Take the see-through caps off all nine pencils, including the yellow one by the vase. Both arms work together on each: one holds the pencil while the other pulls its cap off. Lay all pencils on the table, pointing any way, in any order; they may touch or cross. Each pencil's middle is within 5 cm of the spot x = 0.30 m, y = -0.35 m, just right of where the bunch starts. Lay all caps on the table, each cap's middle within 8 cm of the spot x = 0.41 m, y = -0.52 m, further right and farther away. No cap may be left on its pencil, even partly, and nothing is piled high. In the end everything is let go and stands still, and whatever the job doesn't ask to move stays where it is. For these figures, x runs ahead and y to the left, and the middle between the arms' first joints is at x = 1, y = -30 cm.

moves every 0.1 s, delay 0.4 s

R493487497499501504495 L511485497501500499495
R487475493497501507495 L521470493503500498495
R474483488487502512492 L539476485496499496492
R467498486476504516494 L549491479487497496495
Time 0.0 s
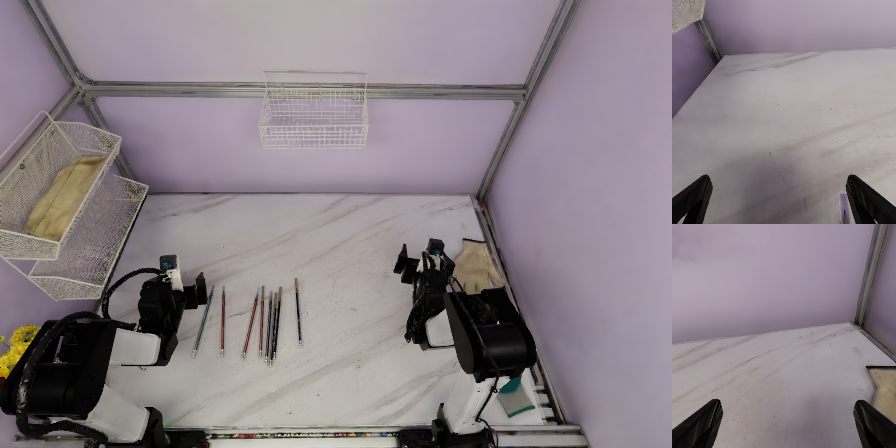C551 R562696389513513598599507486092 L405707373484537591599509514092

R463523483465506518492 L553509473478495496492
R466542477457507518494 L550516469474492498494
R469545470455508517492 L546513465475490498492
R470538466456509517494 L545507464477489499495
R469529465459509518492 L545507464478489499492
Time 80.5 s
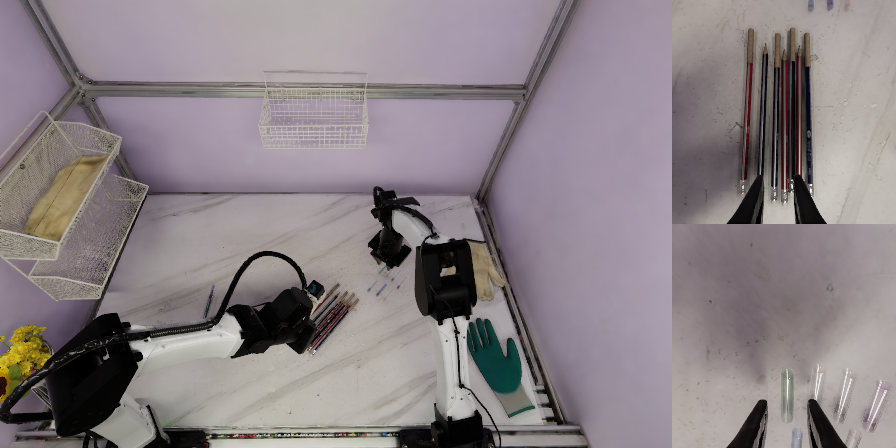C551 R540722392499600503578503437030 L486710341537582544580496440018

R430490474505502512500 L424511503500477502500
R432494479506504512500 L422514502499478503500
R444494485507505511500 L422518498497479504500
R454492491507505510500 L425522495496481504500
R471490496506505509500 L441520494496486503500
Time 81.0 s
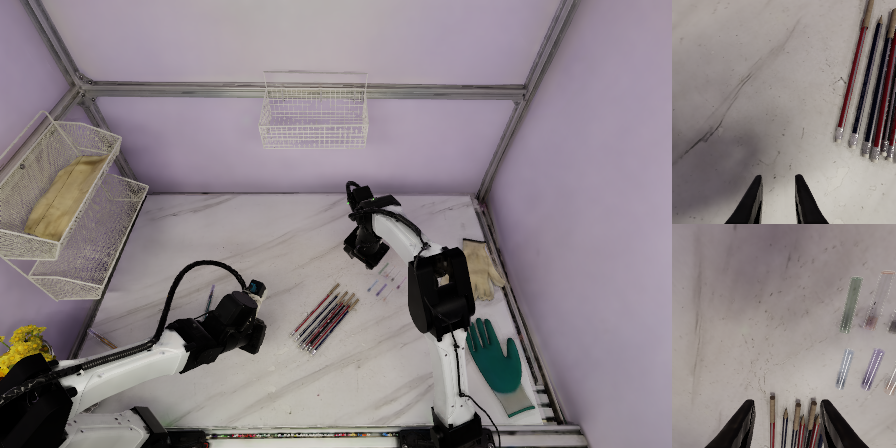C551 R519710386491599512580515442046 L455712341522582553594496466019

R482490499505504507500 L456517495496491503500
R492490500503504505500 L476511498498497502500
R497490500502503504500 L486507501500499501500
R499491499502502503500 L494505501
R499491498501501503500 L498503502
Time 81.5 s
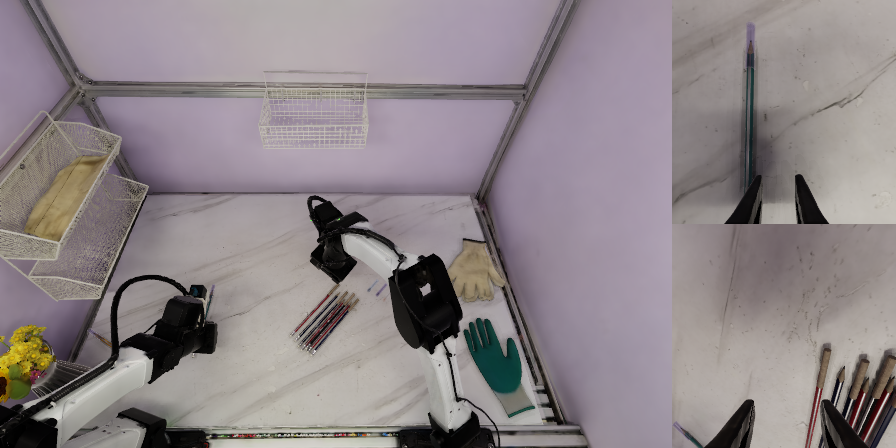C551 R499711379483597517578524442046 L425719340502584554600499497019

R499491498501501503500 L499501503
R499491497501501503500 L499500503
R499492498 L499501503
R500495499 L499501503
L499501502
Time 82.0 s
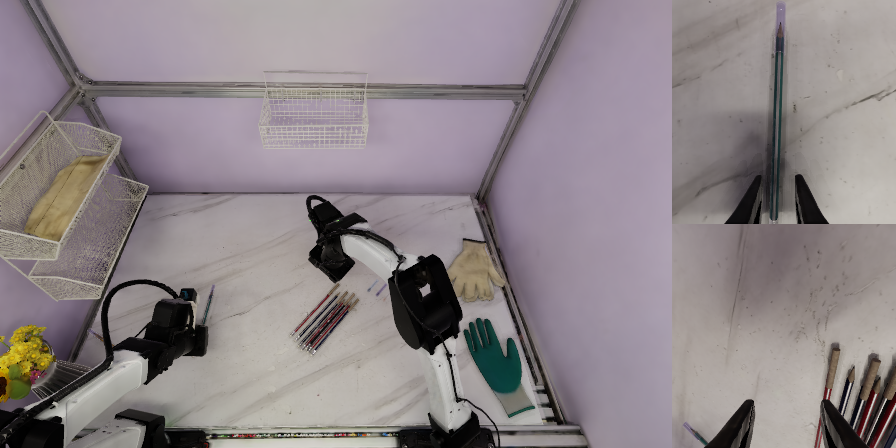C551 R498711379481596519576526440046 L420721339500585553600500499019

R500502499 L499502501
R501503499 L499502500
L499502499
hold
hold
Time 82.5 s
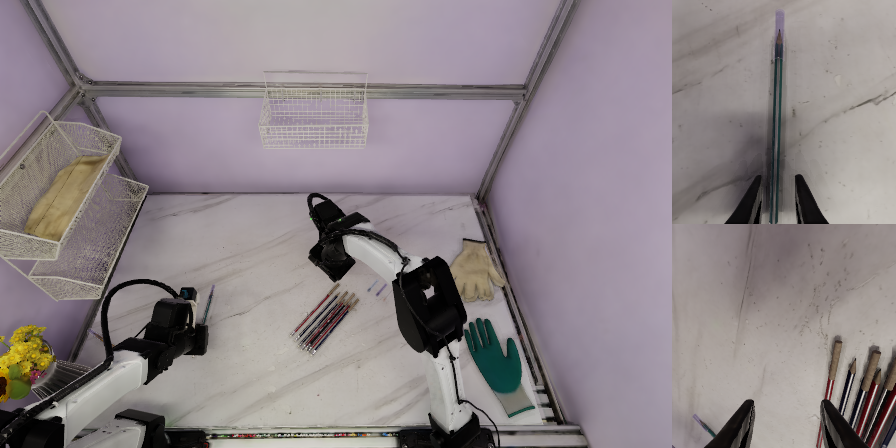C551 R497708379479596520575529440046 L420720340500584554600500499019

hold
L498506497497500500500
L496511495494500501500
L497513494493500501500
L499511494494500501500
L500508495495500500500
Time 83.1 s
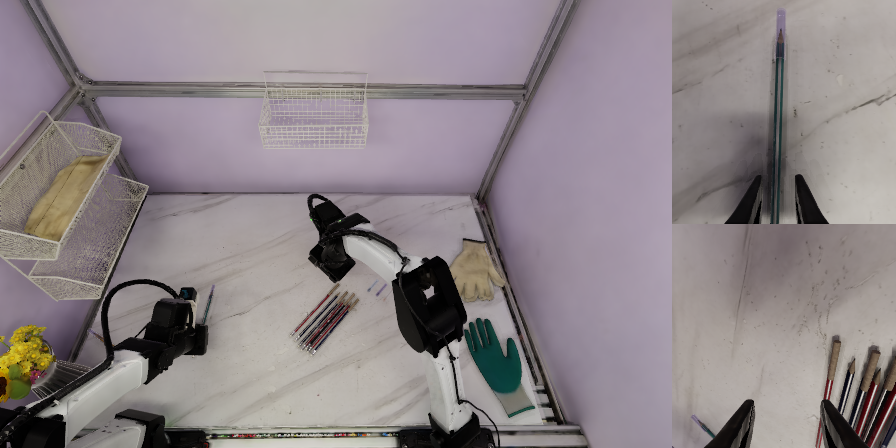C551 R497709379479596520575529440046 L420721340500584554600500499019

L500508495496500500500
L500507495496500500500
L500508493495500500500
L499509491494500501491
L499510490493500501491
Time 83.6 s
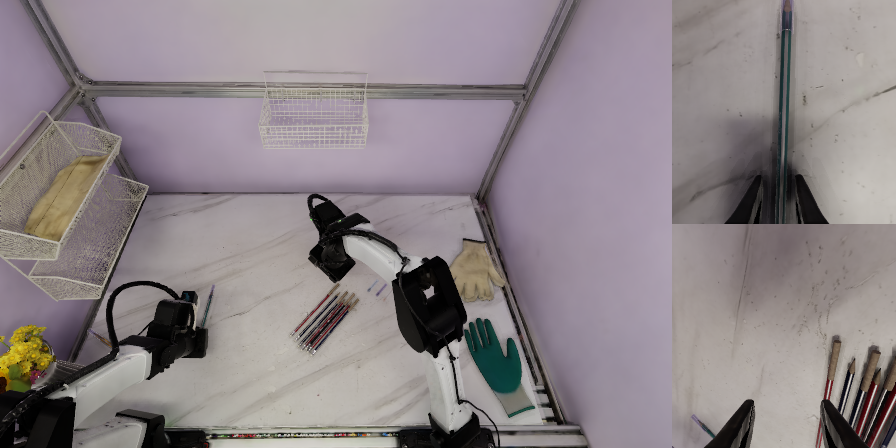C551 R497709379479596520575529440046 L418725338499588548600501500019

L499510489493500501490
L498510488493500501495
L498510487493500501500
L499510487493501501500
L499510487493501501500
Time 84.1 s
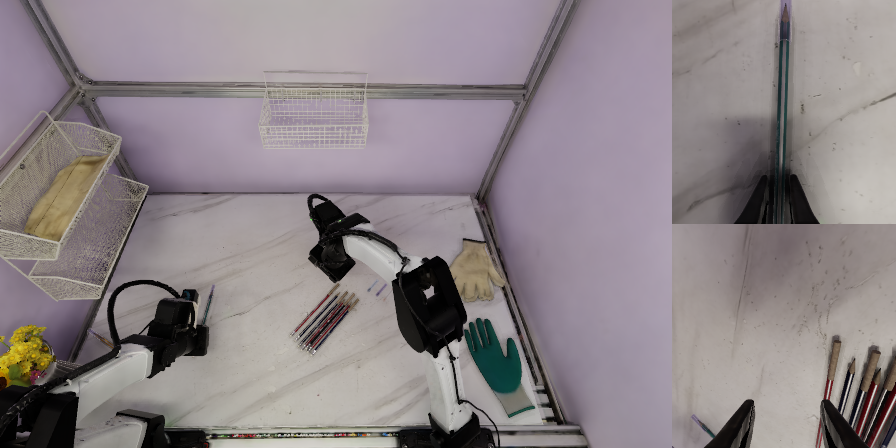C551 R497709379479596520575529440046 L419725340499587549600501500009

L499510487493500501500
L499509487493500500494
L499508488494500500494
L500494494500500499495
L501481501507500498495
L511475503506504498495
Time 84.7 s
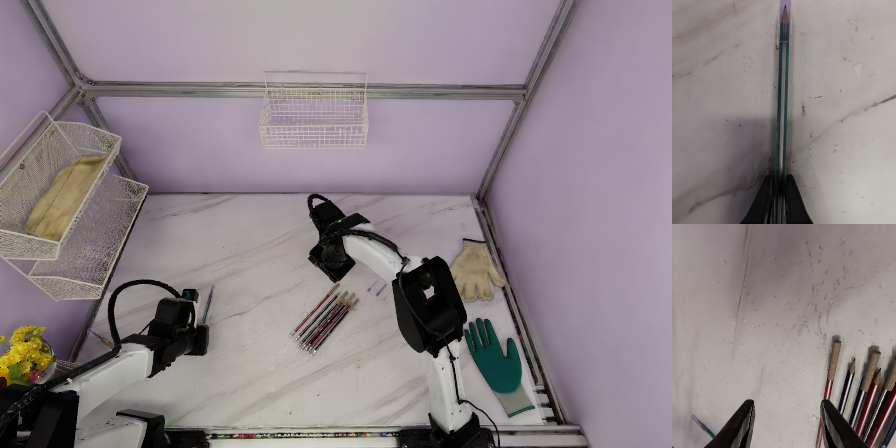C551 R497709379479596520575529440046 L419725340499587549600502500006

L520473507505508499495
L542478511501514500495
L561479517501519500495
L571483520501521499495
L571487521502519499495
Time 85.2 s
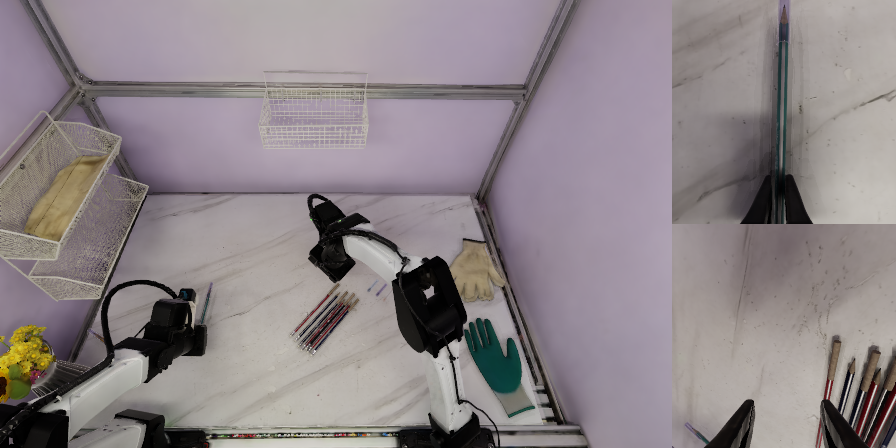C551 R497709379479596520575529440046 L419722339500586552600501498006

L571489522502518499495
L573489524503518498495
L576488526504519497495
L578488525504520496495
L568489521504518496495
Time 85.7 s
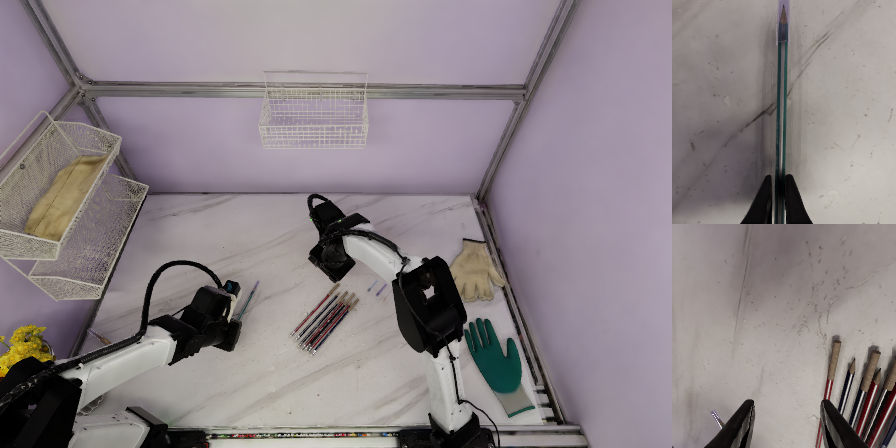C551 R497709379479596520575529440046 L443719343514588545595501468006

L557490516504516497495
L539490511503511497495
L528491508503508497495
L518491506502505497495
L514491504502504498495
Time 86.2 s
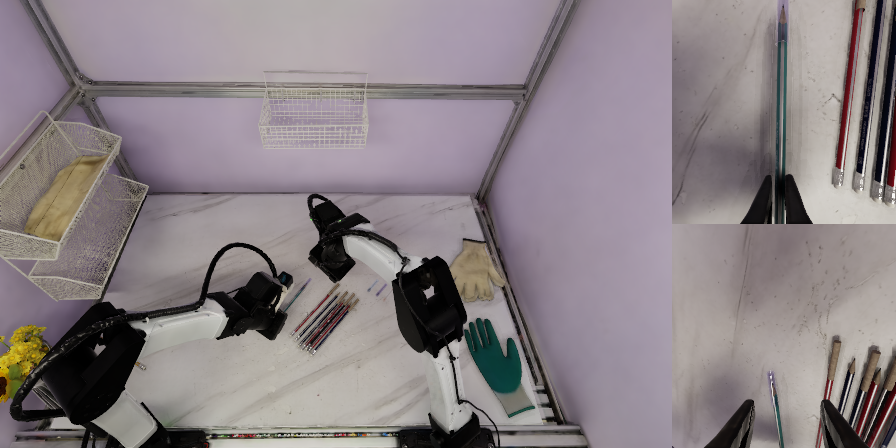C551 R497709379479596520575529440046 L469720350524589539584501446006

R501506500499500499500 L512491504502503498495
R501512499497500498500 L512490504503502498495
R502524498495500496500 L511491503502502498495
R503536496492500495500 L510492503502502498495
R504538496492500495488 L508493503
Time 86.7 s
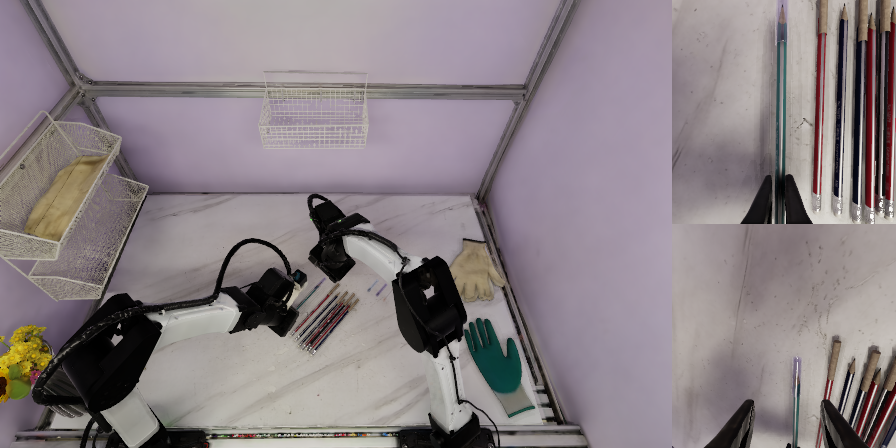C551 R497709379479596520575529440046 L475720352528589537580500440006

R504532496493500495488 L505496502
R502518497496500497493 L503498500
R501511498498499498500 L502499500
R501509499
R501509499
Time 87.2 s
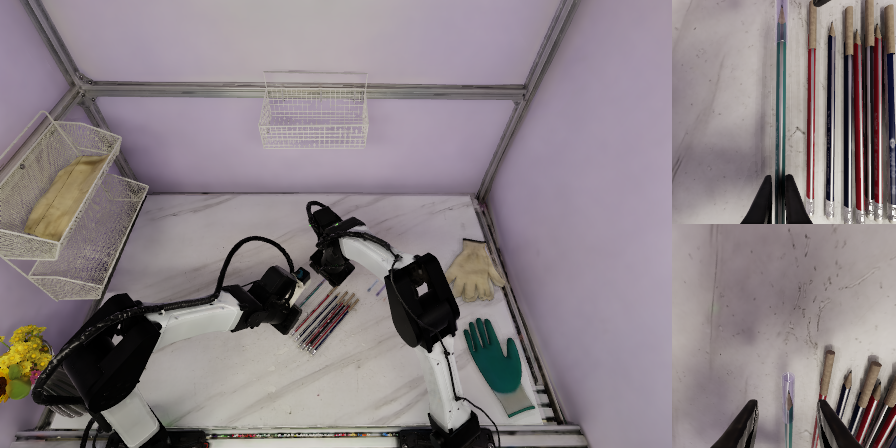C551 R498717378482597514576523439038 L478718353530588538579500439006

R502509499
R502509499
R502509499
R501507499
R500503500
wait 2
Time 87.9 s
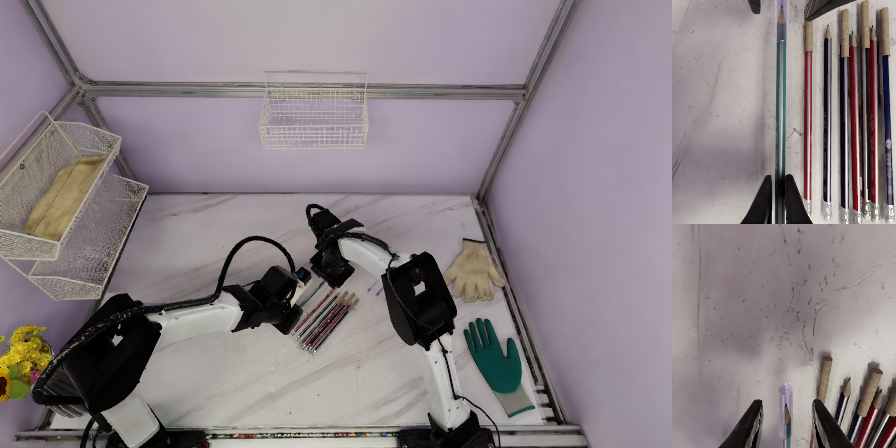C551 R498719377483598513576521438035 L478718353530587538579500438006

hold
R498499502500500500479
R497499504500500500479
R497498504500501501476
R498497502500501501486
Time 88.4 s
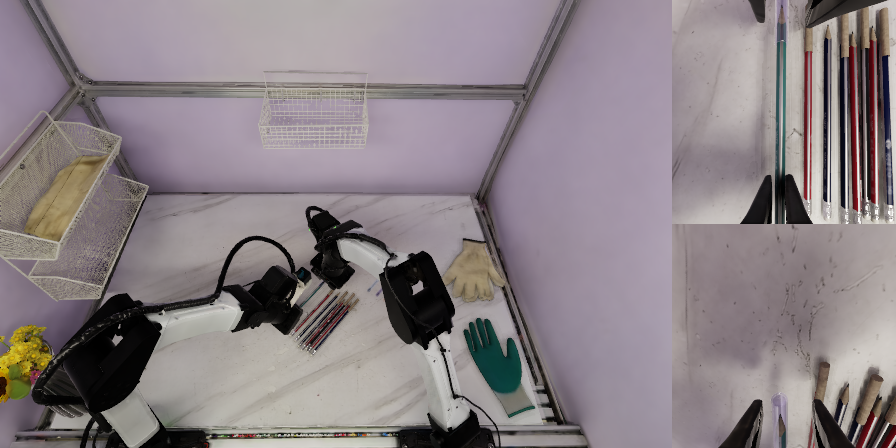C551 R499720377484598512577519439035 L478718353530587538579500438006

R500497502500500500491
R501497504500500500491
R509497513500500500491
R515497522
R526497534
